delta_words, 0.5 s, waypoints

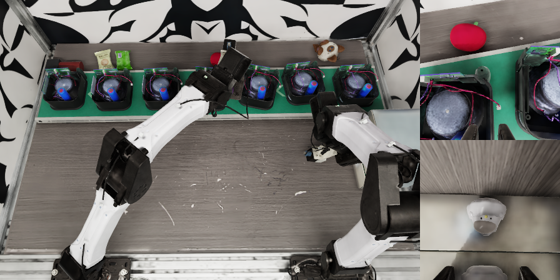R 389 802 321, 70 71 2, -4 2 100, 50. L 28 756 521, 10 75 65, 98 2 -18, 16. Camera 881, -2 91 41, 100 2 0

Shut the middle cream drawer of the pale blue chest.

R left 21 up 20 near 1 tipaway 3 cw 3 open 1 L right 0 tipaway 0 open 1
